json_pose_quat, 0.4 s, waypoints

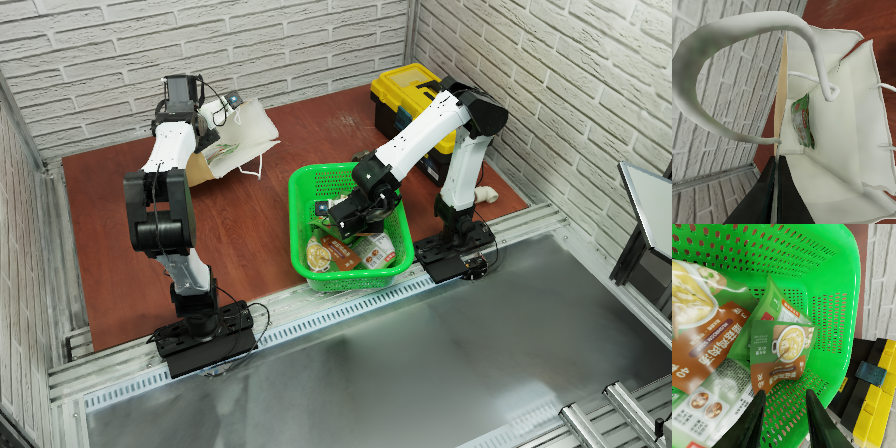R 98 -102 111, 65 -11 -75, 69 -31 65, 39. L 366 177 257, 77 -28 -58, -64 -31 -70, 2. Camera -738 326 1025, 64 -28 -71, -40 -92 0
{"right": {"position": [0.098, -0.102, 0.111], "rotation": [0.247, 0.769, 0.532, 0.254], "gripper": 0.039}, "left": {"position": [0.366, 0.177, 0.257], "rotation": [0.154, -0.684, 0.567, -0.433], "gripper": 0.002}}

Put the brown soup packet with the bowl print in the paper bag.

{"right": {"position": [0.095, -0.100, 0.037], "rotation": [0.265, 0.783, 0.503, 0.253], "gripper": 0.040}, "left": {"gripper": 0.000}}
